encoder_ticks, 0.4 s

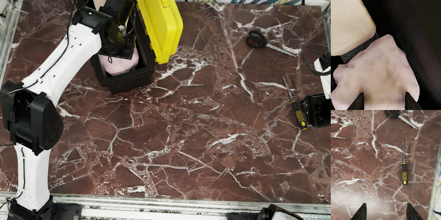R joints -21 73 80 -72 -16 -31, 282 -363 250, 48 11 -87, 23 -97 1, 52. L joints -22 128 119 -62 -5 -15, 478 124 114, 32 -3 -95, -12 -99 -1, 50. Camera 18 -37 891, 34 2 -94, 5 -100 -1
1806,2876,2959,1233,1869,1693,52,1793,3507,3399,1338,1991,1880,50

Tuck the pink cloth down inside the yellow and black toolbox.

1806,2876,2959,1233,1869,1693,52,1803,3503,3365,1362,2003,1890,50
